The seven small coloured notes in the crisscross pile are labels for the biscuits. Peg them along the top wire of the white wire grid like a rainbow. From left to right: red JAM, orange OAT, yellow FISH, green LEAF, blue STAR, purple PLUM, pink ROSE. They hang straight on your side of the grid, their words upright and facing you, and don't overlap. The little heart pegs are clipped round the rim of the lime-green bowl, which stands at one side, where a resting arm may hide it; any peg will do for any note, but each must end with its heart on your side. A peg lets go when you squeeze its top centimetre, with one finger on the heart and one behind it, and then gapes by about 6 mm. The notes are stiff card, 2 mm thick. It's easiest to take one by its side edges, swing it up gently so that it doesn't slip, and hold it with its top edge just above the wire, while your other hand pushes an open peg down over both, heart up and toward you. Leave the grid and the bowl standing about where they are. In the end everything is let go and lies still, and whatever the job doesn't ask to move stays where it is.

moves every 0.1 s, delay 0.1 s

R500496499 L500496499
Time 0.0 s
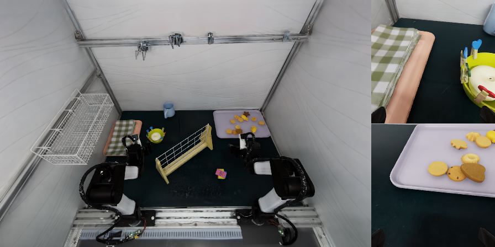C550 R580710386483550585598506516094 L427701385479537590597500522094

R500492498 L500492498
R501481495 L501481496
R501468494 L502469494
R497463489499497497500 L505462494499503501495
R493466485495494495500 L508462496497505502500
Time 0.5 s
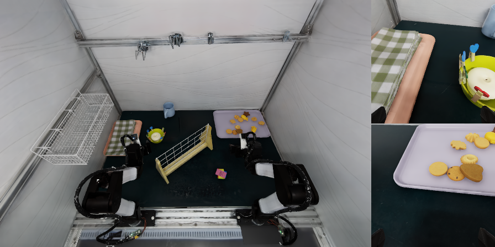C550 R580704383483550585598506516094 L427694383479536591598500522092

R486480478488488491491 L515475499492512504488
R480494470483484487491 L522489500487518507490
R473508463478479484488 L529502502483524509482
R471514458475477483493 L533506503482528510487
R472514457475477482489 L535505505482531511481
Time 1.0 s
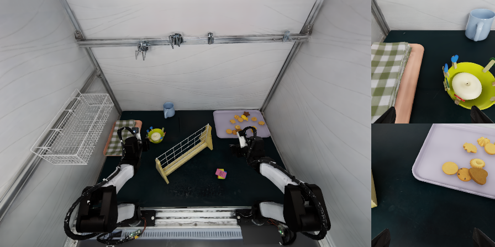C550 R574698375477566572594496533079 L434686384494544589600508503068

R473511456476477481493 L536506505482532511487
R475510456477477481489 L537509504482533512480
R478509456477478480493 L537510502481533511487
R480511456476478480489 L538510501482533511482
R481513456475479479493 L536510500482533511488
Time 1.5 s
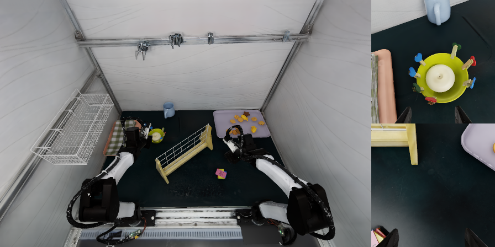C550 R561701362476587544579490561062 L446686389518562577592518465037

R483512455475479479489 L532515498484530509487
R484510455476479479493 L527520497485527508493
R487511458477480480491 L520525495488521506495
R490512461478481481495 L515525496491516504500
R496515469481484484495 L511518496494511502500
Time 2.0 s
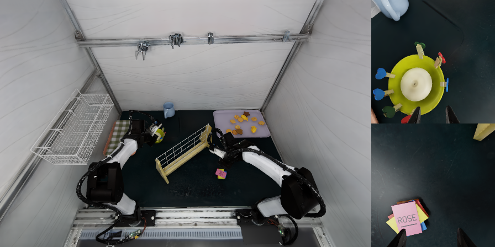C550 R552705350488598516559494581049 L454692391530574560577518439024

R500515475484487486500 L508510499497508501500
R503512484489491490500 L507502501499506500500
R503508489492493493500 L506498502500504500500
R503502493495495496500 L505496502500503499500
R502499495497496498500 L505497501500503499500
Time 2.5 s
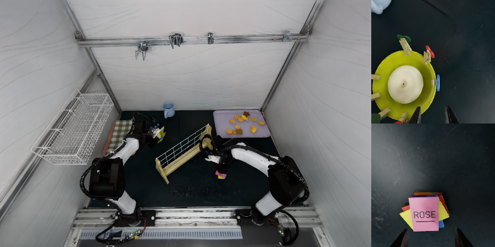C550 R551711344500600500548500588045 L455697390531577555573518434024

R501497496498497498500 L504497501
R501497496498498498500 L504497501
R501497496498498498500 L504498501
R501497496498498499500 L503499500
R500498496 L502501499
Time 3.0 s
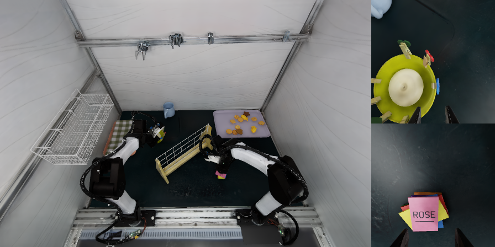C550 R551710344501600500546500589045 L456696391533577555572517432024

R501499496
R500499497
hold
hold
hold
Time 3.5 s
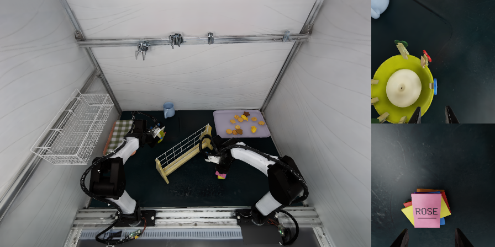C550 R551710343502600499545501589045 L456696390534577554571517432024

hold
R500503499 L501502503
R500505498 L502505505499499500500
R500512496 L505510510498499499500
R502518492 L507514514
R503522491 L507513514
R502522494 L505510513500498499500
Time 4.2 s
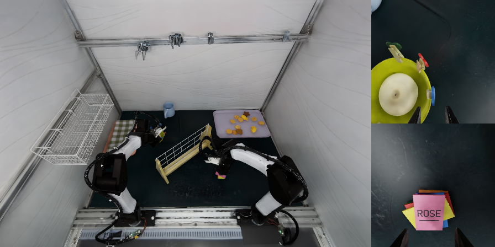C550 R552713341502600498545501589045 L458701392534579551570514430024

R500516499 L502504511
R499513500 L500500511502497500500
R499509500 L499498508502497500500
R500507499 L499498506502498500500
R501506498 L498498505502498500500
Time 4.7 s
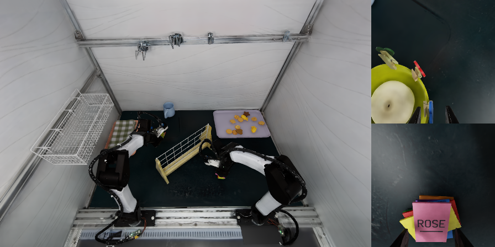C550 R551717341502600498544501590045 L460703394535579550570513430024

R501506497 L497498504502498500500
R502506496 L497499504
R501505497 L497499504
R500503499 L498499503
L498500502
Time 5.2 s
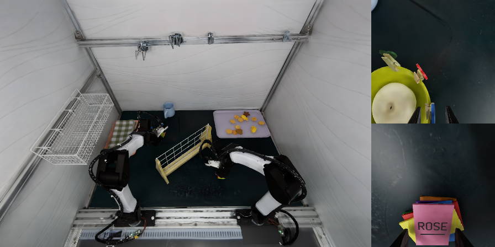C550 R552718340502600498544501590045 L460703395535578551571514431024

L498501501
L498501500
hold
L500502499
L500502499
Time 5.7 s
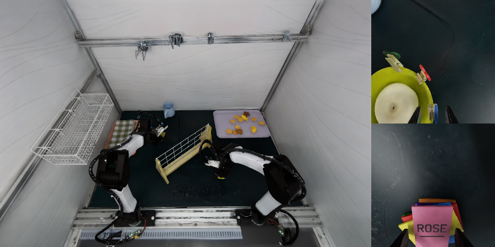C550 R552718341502600498545501589045 L460703396534578552571514432024

hold
L500502499
L500502499
hold
R501502499 L500501499499500500476
R501503499 L500501499500500500476
R500505500 L500500499500500500492
R499505501 L500501499500500500495
R499504502 L500501499500500500495
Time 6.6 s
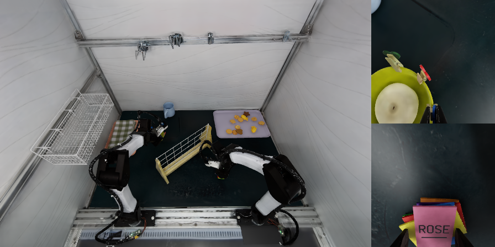C550 R552719340502600497545501589045 L460703396534578552571514432006

R499502502 L500501499499500500495
R499502502500501500480
R499502502500501500480
R499502501500500500489
R499502501500500500491
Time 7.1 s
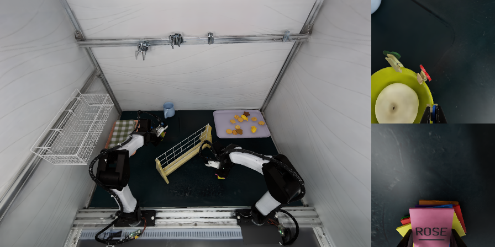C550 R552720340502600498545501589036 L460703396534578552571514432006

R499502501500500500491 L500499498
R499502501500500500491 L500497498
R499500501 L501492498
R499497501 L501487499
R497489506503501504490 L502480498
R494481510506502508490 L503473499
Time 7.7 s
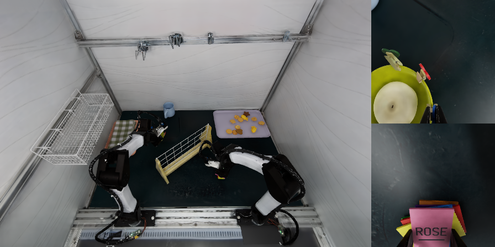C550 R552720340502600498546501589036 L460703395534579551572513432006

R489471520512505515490 L513462499
R483461529518506522490 L521452499502501498495
R481454537523508527490 L536440498503502497495
R479454538525508529490 L544433496502503496495
R478455539526508530490 L551430494500502496495
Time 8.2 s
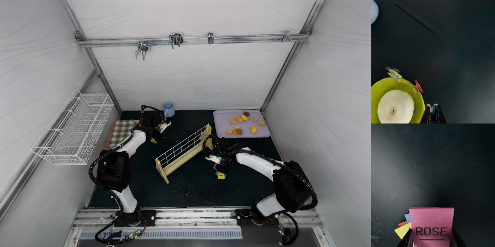C550 R548712347483598513551498586036 L468692395536579549570512430006

R476454541526508531490 L553431492499502496495
R475450544528508532490 L554438491497501496495
R474446547529509532490 L555450490495501496495
R474443547531509533490 L557464490493501496495
R474439548532509534490 L559470489493501496495
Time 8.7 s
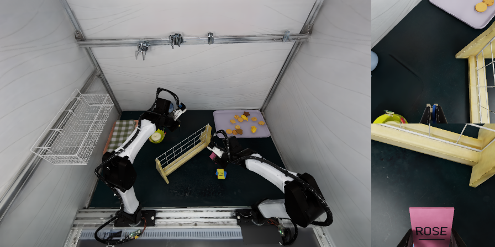C550 R541702359457581539562495578036 L493665395545574549566510425006

R476435549533509535490 L559471489494501495495
R477429550534510535490 L558469490495501495495
R477427549534510534490 L549478489495500497495
R478430547533510533490 L540488488494499499495
R483436541529509529490 L524504485493499502495
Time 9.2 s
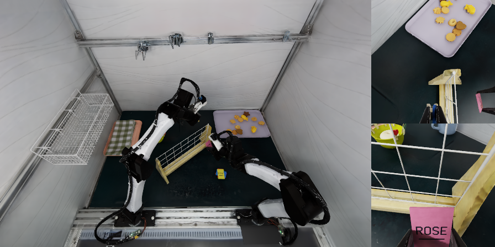C550 R533691373440548564572498569036 L520652393553572544562503421006

R485439534527508526490 L514512486493498504495
R490444525523507521490 L505512489494498504495
R495450518519506516490 L503506494497498503495
R499457512515505511490
R502463509513504508490 L500497500
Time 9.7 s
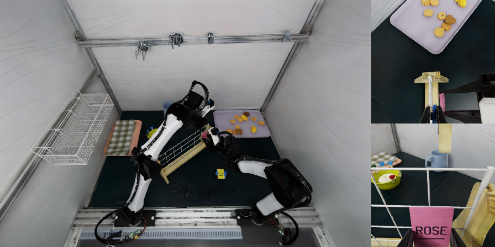C550 R527683383436523574576502565036 L526656388550577538562499421006

R502469507510504506490 L499495501
R502473506509504505490 L500495502
R503475505508503504490 L500496501
R503476505508503504490 L500496501
R503478504507503504490 L500497501
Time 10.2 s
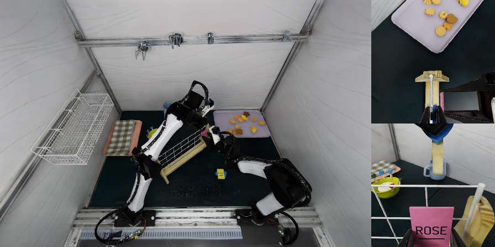C550 R527679384437517575577502564036 L526656388549578539563499422006

R502482504505502503490 L500497501
R501486502504501502490 L500497501
R501489501 L500498500
R501491501
R500493500
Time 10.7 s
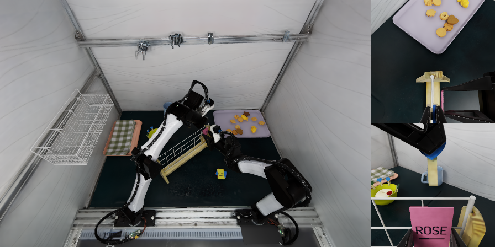C550 R528676385438512577578501563036 L526656388550577540563500422006

R500496500
hold
hold
R500502500
L500497500
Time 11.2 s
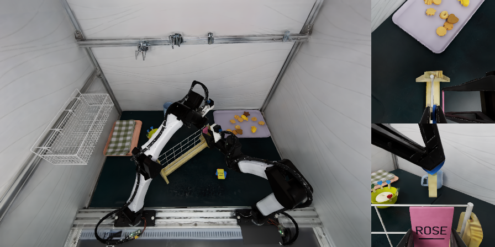C550 R528674385438511577578500563036 L526656388549578539563500422006

R500502500 L500496500
L500496500
L500496500
L500496500
L500496500
L500496500
R500503502 L500496500
R500504504 L500497500
R499505506 L501500499500501500495
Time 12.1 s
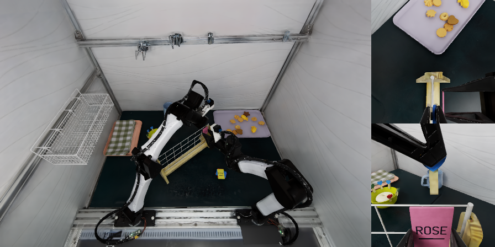C550 R527674385438511577578500563036 L526655388550577540563500422006

R499507507 L502503499500502500495
R499509506 L503504499
R499510504 L503504499501503500495
R499507502 L503504499
R499506502 L503502498
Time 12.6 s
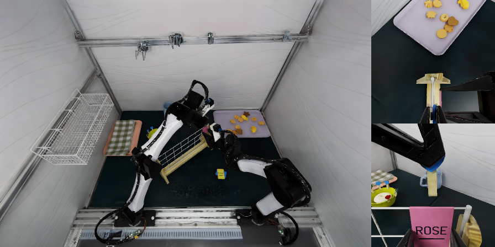C550 R527674386438511578578500562036 L526656389550577540563500422006

R499506502 L502496498
R499506502 L502494498
R499505502 L502495497
R499502501 L501495497
L501496497
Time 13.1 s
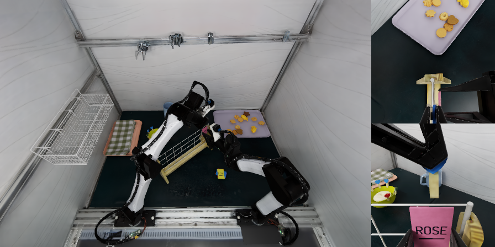C550 R527676387438512577578501563036 L527657389550577540562501421006

L501497498
hold
hold
L500502500
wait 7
R499501501
R499501503
R498501504
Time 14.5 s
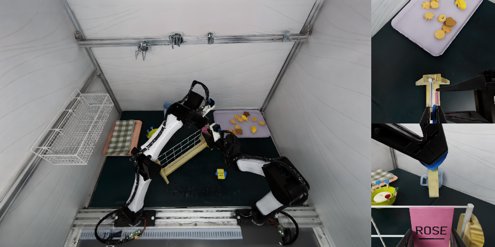C550 R527675387438511577578501563036 L527656388551576540561501421006

R498501504
R498501503
R500501501 L499501500
R500501500
L499501500
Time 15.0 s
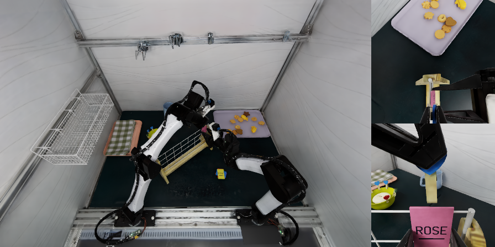C550 R526675388438511577578501563036 L527656388551576540561501421006

L500501500
L500503500
L500503500
L500499501
L500497501502499498495
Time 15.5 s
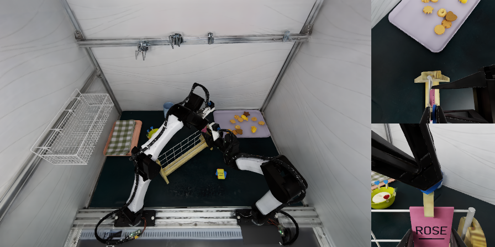C550 R526676388438511577578501563036 L527659388550578538561500421006

L500499501
hold
L500500501
hold
hold
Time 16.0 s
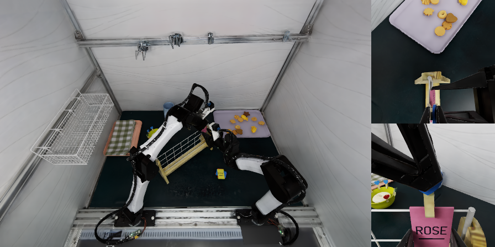C550 R526676388438511577578501563036 L527660388551577539561501421006

L500497500
L500497500
L500497500
L500497500
L500497500
L500497500
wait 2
